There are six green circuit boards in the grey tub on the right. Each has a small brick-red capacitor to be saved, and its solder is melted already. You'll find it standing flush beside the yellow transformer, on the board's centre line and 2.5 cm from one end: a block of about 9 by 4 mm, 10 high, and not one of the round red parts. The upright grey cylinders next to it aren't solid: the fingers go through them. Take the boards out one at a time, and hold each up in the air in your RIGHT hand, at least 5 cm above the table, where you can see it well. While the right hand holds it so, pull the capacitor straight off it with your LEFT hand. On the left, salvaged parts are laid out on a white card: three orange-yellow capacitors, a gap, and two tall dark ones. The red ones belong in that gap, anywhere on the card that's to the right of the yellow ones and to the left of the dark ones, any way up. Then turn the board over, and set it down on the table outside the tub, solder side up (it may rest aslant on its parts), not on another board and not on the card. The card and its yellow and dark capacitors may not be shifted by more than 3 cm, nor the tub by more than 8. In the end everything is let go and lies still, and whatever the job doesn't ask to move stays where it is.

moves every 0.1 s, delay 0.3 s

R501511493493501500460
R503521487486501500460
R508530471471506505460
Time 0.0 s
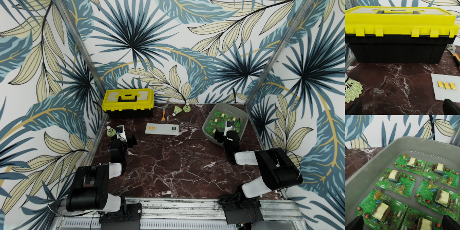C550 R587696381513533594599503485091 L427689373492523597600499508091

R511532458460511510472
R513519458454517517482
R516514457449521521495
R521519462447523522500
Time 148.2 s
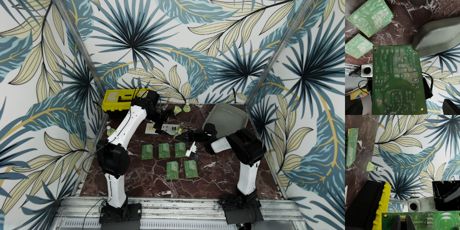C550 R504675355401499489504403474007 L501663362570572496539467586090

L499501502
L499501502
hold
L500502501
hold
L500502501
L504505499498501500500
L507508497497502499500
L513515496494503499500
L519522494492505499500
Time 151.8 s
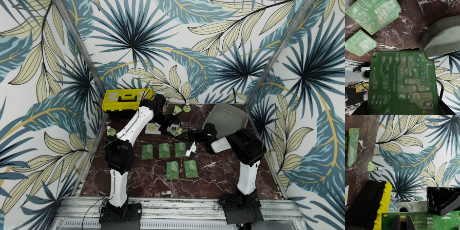C550 R504675356401499490503403475007 L508670360570570485544474586072

R510498497500498501507 L494502502503501502490
R517500496499497500500 L490502506507503503490
R526500496 L477511508518506511490
R531500494499497500500 L467519509527509519490
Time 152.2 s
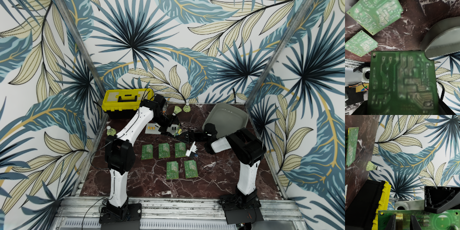C550 R504675355401499489504404474017 L508671359569570485544475586072

R534497492499497500500 L454526501538511529490
R534493490499497500500 L449518495547513534490
R532490488499497500500 L449511482555516539490
R530488487500496501500 L454509477559519542490
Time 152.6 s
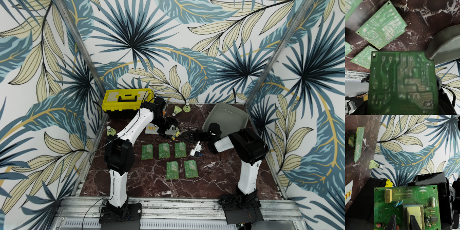C550 R512676357401499490503403474016 L503679359561578487553472580072

R526490488499497500500 L458513472559519543490
R523492490498498500500 L459515473559517542490
R516494490 L464518477555515536490
R510496492498499500500 L471519479551513529490
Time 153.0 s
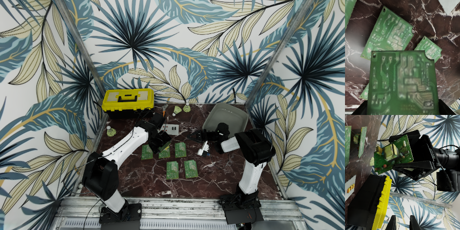C550 R522675357400499490504404474016 L487691343529595514579468553072

R504498492 L481521485541511520490
R502498492 L489523487532511513490
R501498493 L496514501523505507490
R501498493 L499507511518501502490
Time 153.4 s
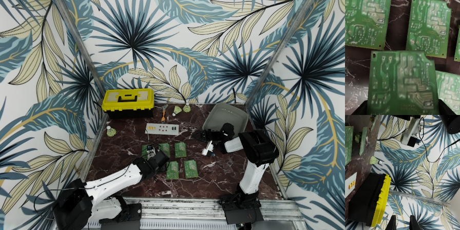C550 R527673357400498490504404473016 L476707324504588548597486517072

R501498493 L502498517514497500490
R501498494 L498498515511497501490
R501498497 L497495512509497501490
L496495510507498501490
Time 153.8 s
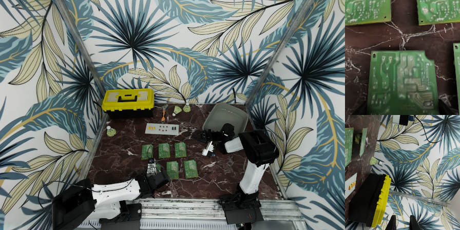C550 R528673356400498490504404474016 L472718318501581559600495505072

L496495508506498502519
L495495507505498502519
L496495507505498502517
L496493507505498501500
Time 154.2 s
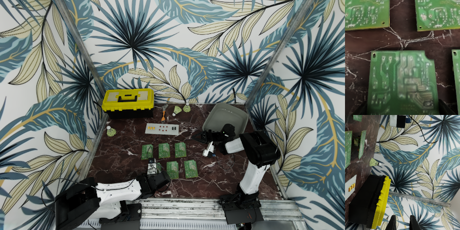C550 R528673355401498490504403475016 L473718320501579562600494505073

L497493507505499501500
L498494505504499501500
L491496500501499504500
L485498494498498507500
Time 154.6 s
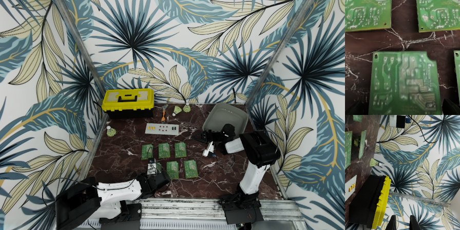C550 R528673355401498489504403475016 L472718320500578563600495506090

L485487491497499507500
L487475489497499506500
L498461493499499501500
L507454497501499497500
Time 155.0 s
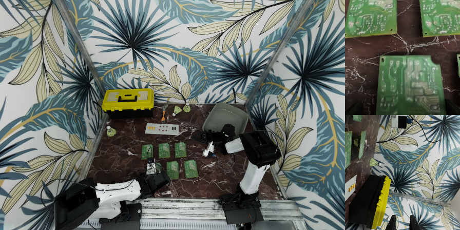C550 R528673355401498489504403475016 L470717320497577564600499506090

L507466498501499497500
L504479497500499498500
L499492496
L500495497
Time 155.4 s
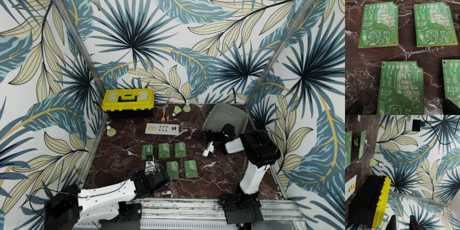C550 R528673355401498489504403475016 L471705320498575566600496506090

L502495498
L503494499
L503494499
L503494499
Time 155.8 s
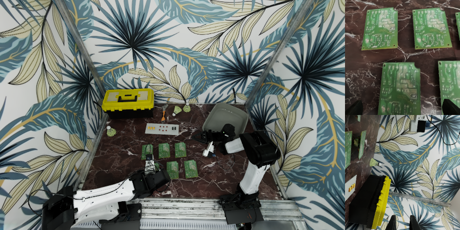C550 R528673355401498489504403475016 L471703320498575566600497507090

L503495499
L502497499
hold
hold
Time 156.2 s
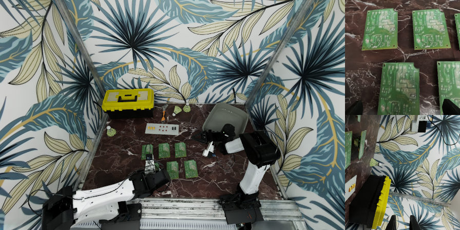C550 R528673355401498489504403475016 L471702320498575566600496507090

hold
hold
hold
hold
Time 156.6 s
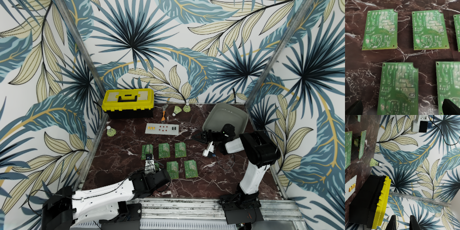C550 R528673355401498489504403475016 L471702319498575566600496508090

hold
hold
hold
hold
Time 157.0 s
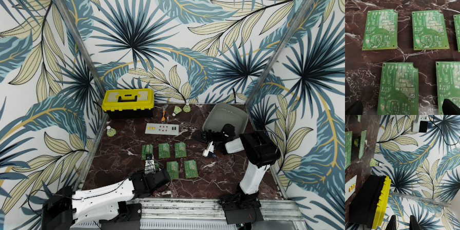C550 R528673355401498489504403475016 L471702319498575566600496508090

hold
hold
hold
hold
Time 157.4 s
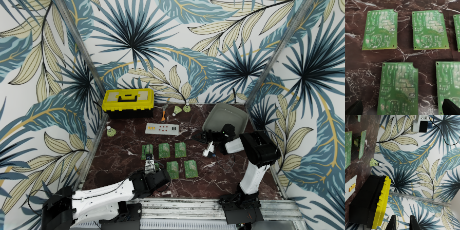C550 R528673355401498489504403475016 L471702319498575566600496508090

hold
hold
hold
hold
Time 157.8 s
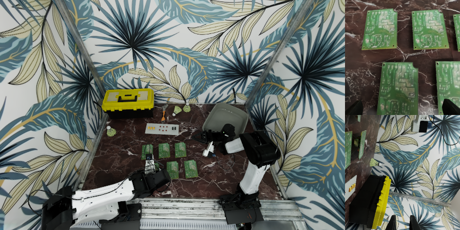C550 R528673355401498489504403475016 L471702319498576566600496507090

done
